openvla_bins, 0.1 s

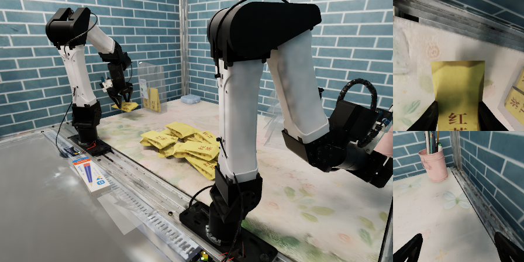R 411 71 560, 80 16 58, 48 42 -77, 92. L -343 -129 1088, 0 80 60, 48 -52 70, 50. Camera 377, 0 -92 -39

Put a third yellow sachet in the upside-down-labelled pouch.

128 128 128 128 128 128 255 129 119 127 141 134 132 106
